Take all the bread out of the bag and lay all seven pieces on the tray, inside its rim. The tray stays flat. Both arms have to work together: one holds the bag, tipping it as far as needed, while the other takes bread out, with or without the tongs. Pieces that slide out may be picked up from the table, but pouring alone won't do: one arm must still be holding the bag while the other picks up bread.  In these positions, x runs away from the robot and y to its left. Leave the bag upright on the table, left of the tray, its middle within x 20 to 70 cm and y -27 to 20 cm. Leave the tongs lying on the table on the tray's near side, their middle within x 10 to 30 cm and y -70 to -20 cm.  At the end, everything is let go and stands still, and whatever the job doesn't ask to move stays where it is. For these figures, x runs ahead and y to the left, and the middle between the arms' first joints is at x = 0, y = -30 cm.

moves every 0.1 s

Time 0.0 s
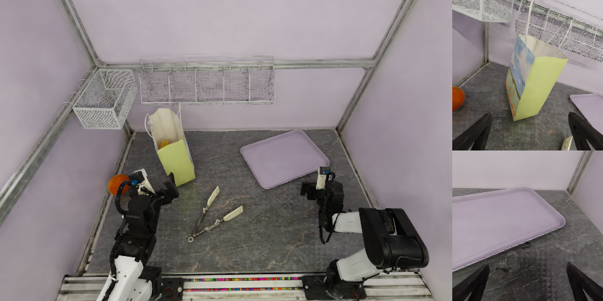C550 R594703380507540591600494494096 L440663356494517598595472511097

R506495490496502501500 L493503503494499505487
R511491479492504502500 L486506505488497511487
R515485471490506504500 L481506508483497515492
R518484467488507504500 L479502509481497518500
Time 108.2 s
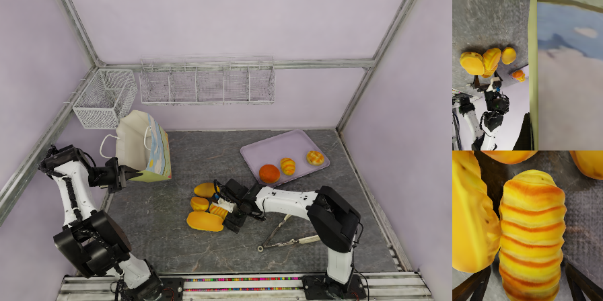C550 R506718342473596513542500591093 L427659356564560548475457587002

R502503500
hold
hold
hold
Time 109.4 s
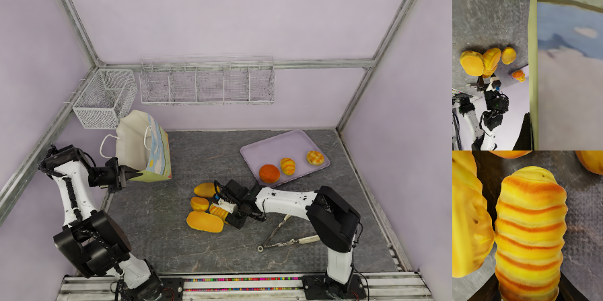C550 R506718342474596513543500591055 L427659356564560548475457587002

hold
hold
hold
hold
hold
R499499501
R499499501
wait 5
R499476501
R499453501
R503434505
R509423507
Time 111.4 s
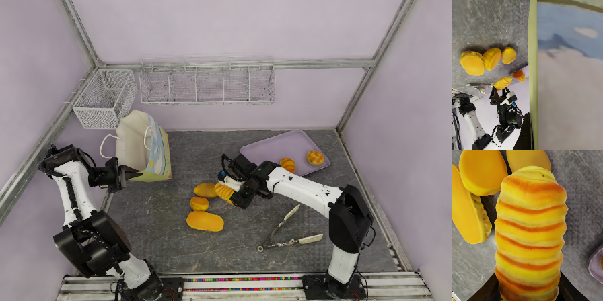C550 R513696353475595516551499586055 L427659356564560548475457587002

R533488526501508500490
R530487529503508502490
R519486520503505503490
R518487520503504503490
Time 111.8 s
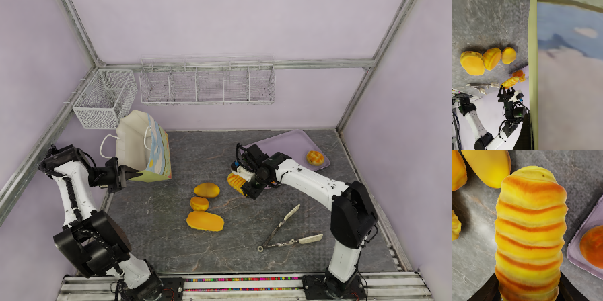C550 R523696363478596519561499580055 L427659356564560548475457587002

R518487523504505503490
R522487529504506504490
R517489523504505503490
R516492524503505503490
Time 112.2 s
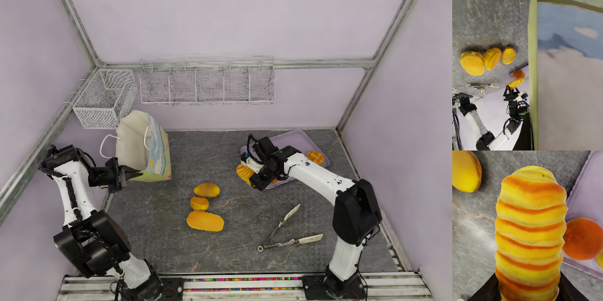C550 R531695371479595523567497574055 L427659356564560548475457587002

R515494525503505503490
R519495531503506503490
R516498524502504503490
R516499524502504503490
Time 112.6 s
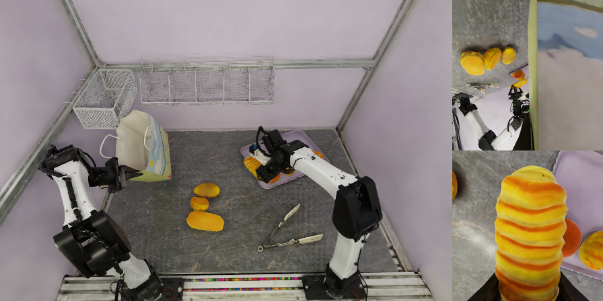C550 R539694380480594527573496568055 L427659356564560548475457587002

R515499526502504503490
R518498532502506504490
R513498525502505503490
R515498524502505503490
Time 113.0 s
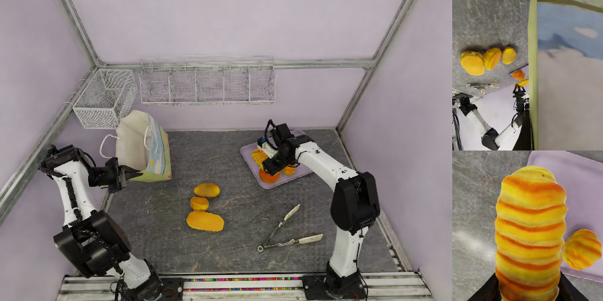C550 R546694388481594530579496562054 L427659356564560548475457587002

R515498526502505503490
R519497532503506503490
R516499524502505503490
R517500523501505503490
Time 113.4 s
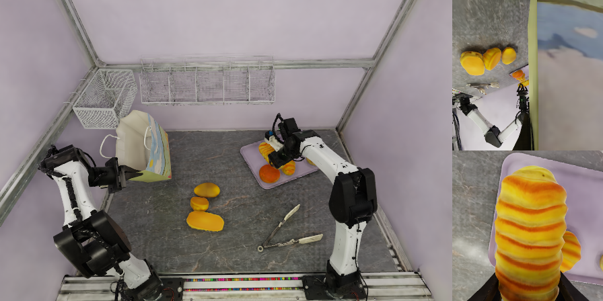C550 R554694397483593533583496555054 L427659356564560548475457587002

R516499526501505503490
R519498532502506503490
R515499522501505502490
R516500520500505502490
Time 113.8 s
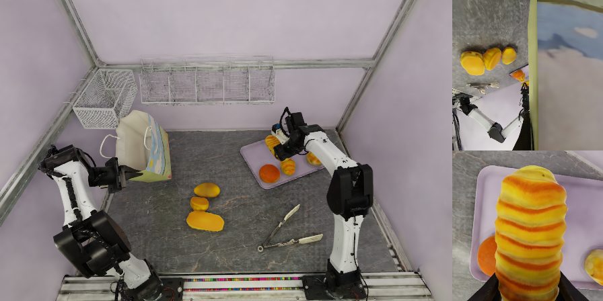C550 R561693407484592537587495549054 L427659356564560548475457587002

R517500522500506503490
R521500530501507503490
R517501521500506503490
R518502520500507503490
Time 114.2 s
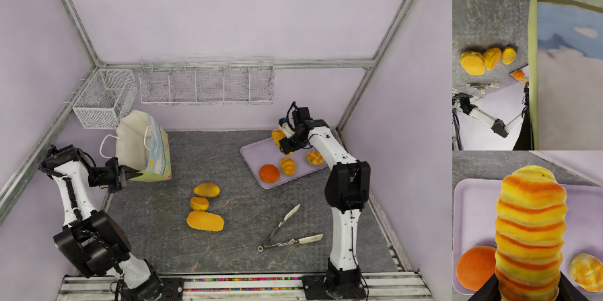C550 R568694416486591540591495542054 L427659356564560548475457587002

R516502521499508503490
R520502529501509503490
R514503521500507503490
R515517514497506502490
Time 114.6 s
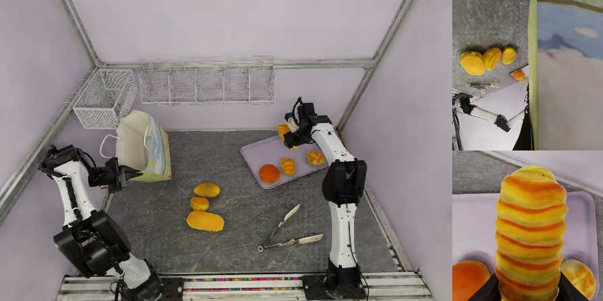C550 R574694424488590542594496535054 L427659356564560548475457587002

R511526511496505502490
R510533515496505502490
R507537510496504502490
R503532506497503502490
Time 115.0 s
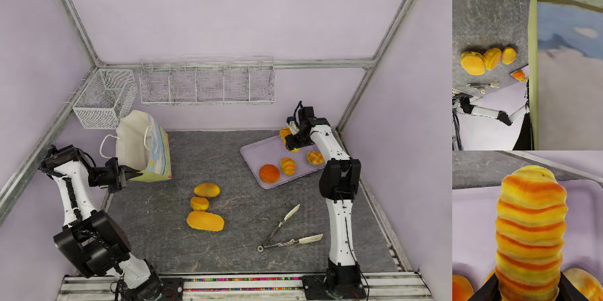C550 R578705428490592538595498531054 L427659356564560548475457587002

R499525502
R496521502500500502490
R496522501499500501490
R496515502
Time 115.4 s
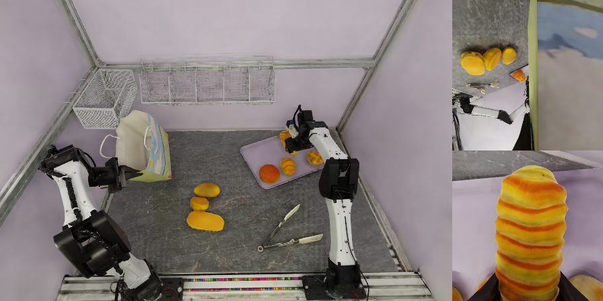C550 R579709428490592537595498530054 L427659356564560548475457587002

R496516501
R496517499
R496519498498500501490
R496518499
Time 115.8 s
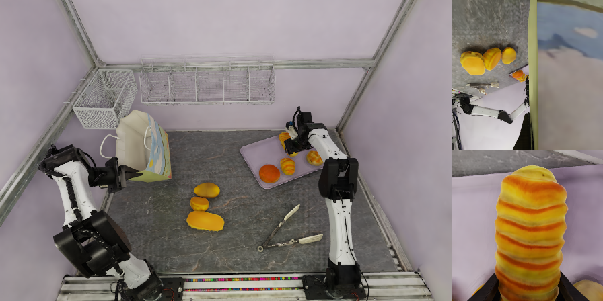C550 R579712428490592537595498530054 L427659356564560548475457587002

R496518499
R496517499
R496514498
R496511499
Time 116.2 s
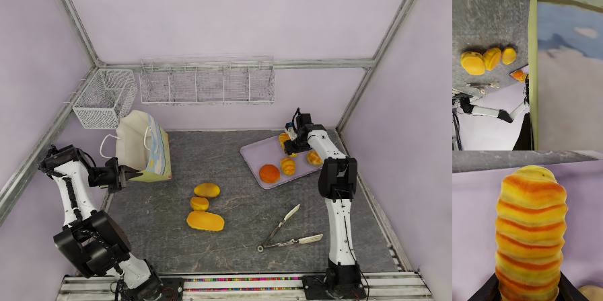C550 R579714429490592537595498530054 L427659356564560548475457587002

R496510498
R496510498
R496510497
R496509497
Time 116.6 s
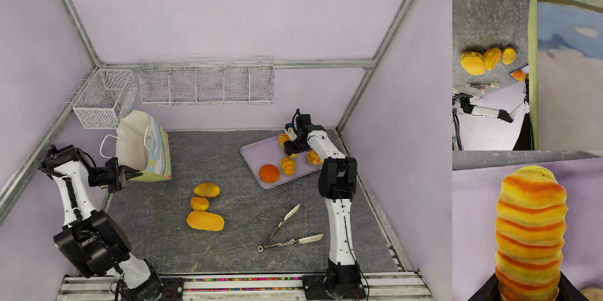C550 R579715428490592537595498530054 L427659356564560548475457587002

R497506498
R497502500
R498500501
hold
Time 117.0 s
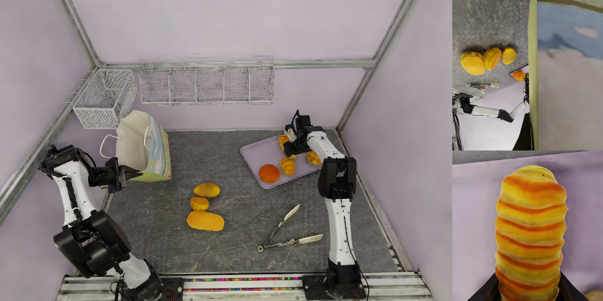C550 R579717428490593536596499529054 L427659356564560548475457587002

hold
hold
hold
R500499500499500500520
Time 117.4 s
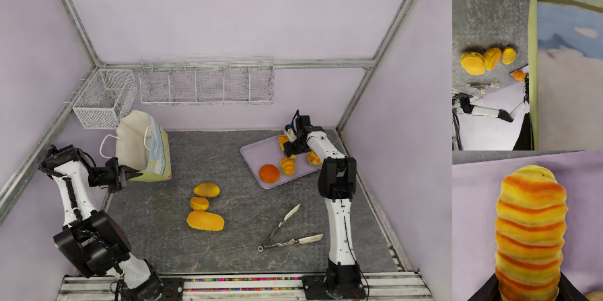C550 R579717428490593536596499530056 L427659356564560548475457587002

R500499500499500500520
R500498500500500500517
R500496500
R500495500
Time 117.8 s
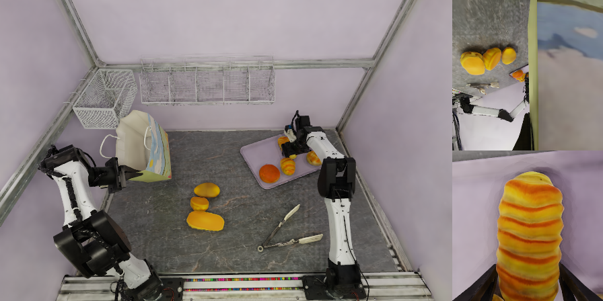C550 R578718428490593536596499530073 L427659356564560548475457587002

R500495500
R500495500
R500495500
R500471501
R499447501503500500500
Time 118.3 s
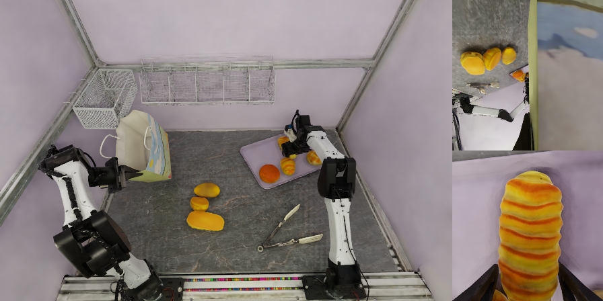C550 R578714428490593536596499530073 L427659356564560548475457587002

R489435491504496500500
R479441474502493500500
R470462459498489499500
R464473458499486499500
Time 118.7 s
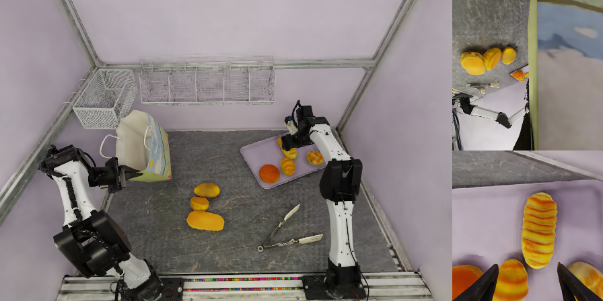C550 R573699423487592537594499534073 L427659356564560548475457587002

R464484460500485499500
R475492474501489500500
R477493477503489500500
R475490477504489500500
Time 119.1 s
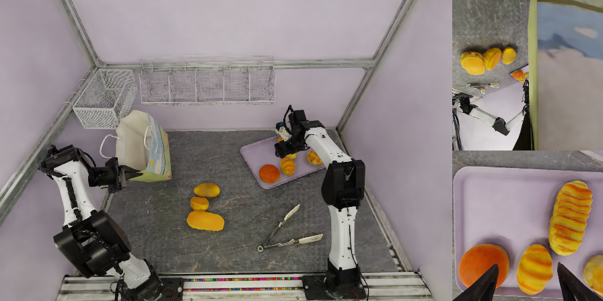C550 R564699412484594532589500545073 L427659356564560548475457587002

R471489470504487499500
R473485478505489500500
R473486478505488500500
R474489476504489500500
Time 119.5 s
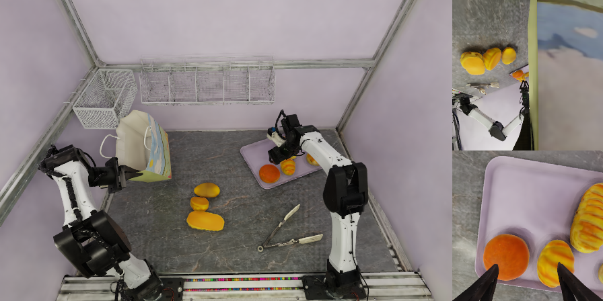C550 R555698404481593530584500554073 L427659356564560548475457587002

R472492469503487500500
R476492475503489500500
R474490475503489500500
R474491474503489500500
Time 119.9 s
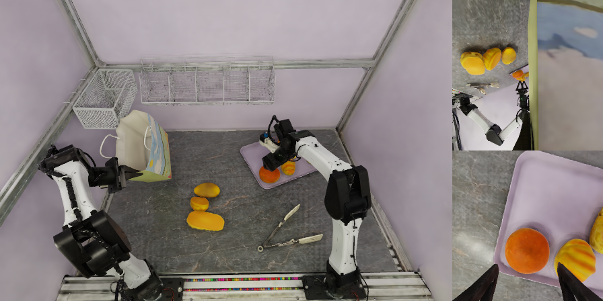C550 R547697395478594528578500563073 L427659356564560548475457587002

R471493467502487500500
R477494473502489500500
R477493473503489500500
R476494472503489500500
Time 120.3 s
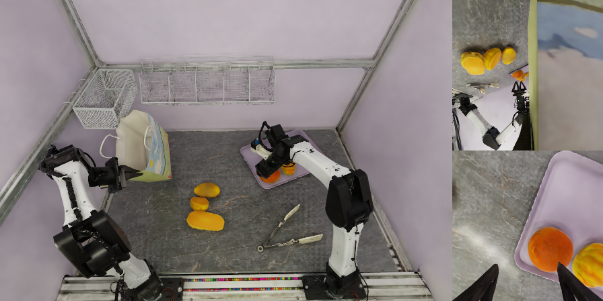C550 R539696386476594525571500571073 L427659356564560548475457587002

R473495467502488500500
R477494473502490500500
R478494474502490500500
R478495472502489500500
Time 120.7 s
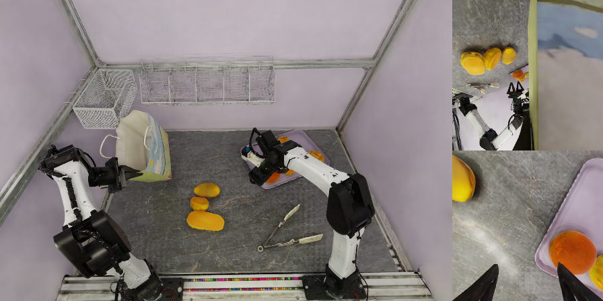C550 R531696378473594522563500578073 L427659356564560548475457587002

R474496466502488500500
R478496471502490500500
R478495472502490500500
R479495472502490500500
